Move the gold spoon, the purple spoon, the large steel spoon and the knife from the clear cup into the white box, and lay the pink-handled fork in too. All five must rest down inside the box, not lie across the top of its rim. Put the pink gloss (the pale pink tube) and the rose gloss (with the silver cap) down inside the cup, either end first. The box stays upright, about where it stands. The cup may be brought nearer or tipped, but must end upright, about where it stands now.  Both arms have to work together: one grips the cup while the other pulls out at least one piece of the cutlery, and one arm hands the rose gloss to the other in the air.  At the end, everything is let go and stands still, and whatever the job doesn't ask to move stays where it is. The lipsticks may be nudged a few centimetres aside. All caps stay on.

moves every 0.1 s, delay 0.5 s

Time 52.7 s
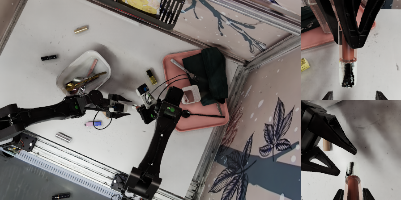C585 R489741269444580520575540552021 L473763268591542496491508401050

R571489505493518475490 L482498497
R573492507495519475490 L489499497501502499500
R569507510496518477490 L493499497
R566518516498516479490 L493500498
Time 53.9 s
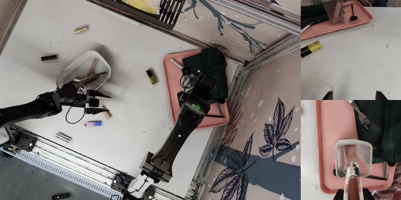C585 R537732281510597524597485520021 L454759272592540496491509401050

R509535506496501503490
R509525505
R508516505
R508512504
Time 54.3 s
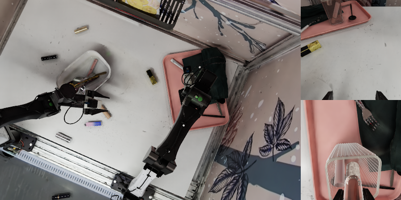C585 R538747283506598517597490521021 L452759271592539495490510401050

R507512504
R507512504
R507512504
R507512504
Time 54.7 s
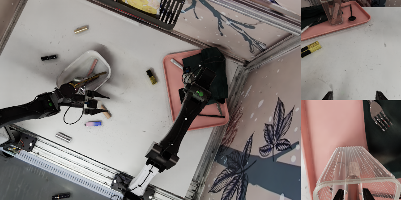C585 R539753284504599513598493521021 L452759271592539495490510401050

R506511503
R504508503
R501503502
R499500502
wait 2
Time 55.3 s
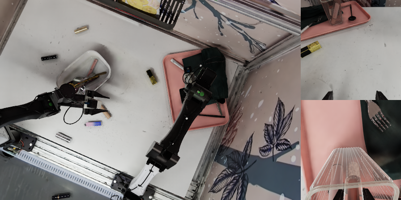C585 R541756284504599512598493520021 L452759271592539495490510401050

hold
R499499500499500500514
R499499500499500500509
R499500499499500500507
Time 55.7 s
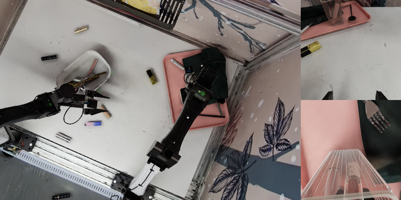C585 R541757285504599513598493520021 L452759271592539495490510401050

R499503496
R498504496
R498504496
R498504496
R499497496499500500500
R499489496501500499500
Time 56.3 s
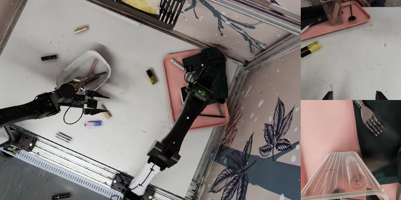C585 R542755286505599515598492519029 L452759271592539495490510401050

R499470496505500497500
R498453496509500494500
R498436496512500492500
R499423498516500490500
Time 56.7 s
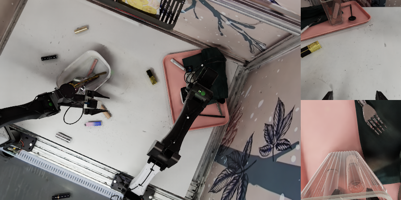C585 R541756285504599513598493520029 L452759271592539495490510401050

R500430499515500491500
R499446498511500493500
R500467499507500495500
R500480500505500497500
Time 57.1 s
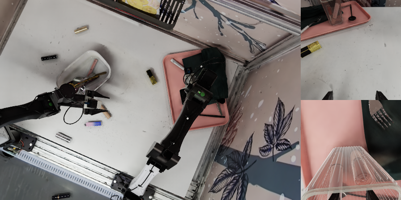C585 R540752283504599513598493520029 L452759271592539495490510401050

R501483500504500497500
R501483500504500497500
R501481501505500497500
R501481501505500497500
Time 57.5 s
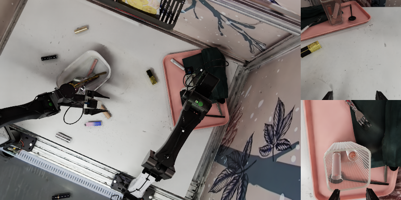C585 R539738282510597523597485518029 L452759271592539495490510401050

R501482501504500497500
R501485501504500497500
R502491502503500498500
R502496502
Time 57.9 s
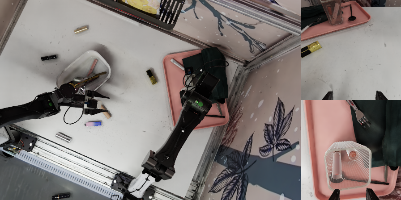C585 R539738282510597523597485518029 L452759271592539495490510401050

R502501502
R501503502
R501503501
R500503500
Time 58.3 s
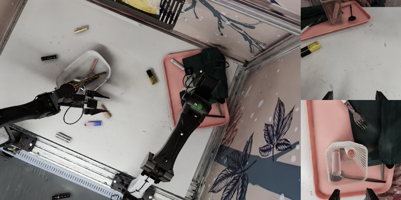C585 R539733281512596526597483518029 L452759271592539495490510401050

R500503500
R500502500
hold
hold
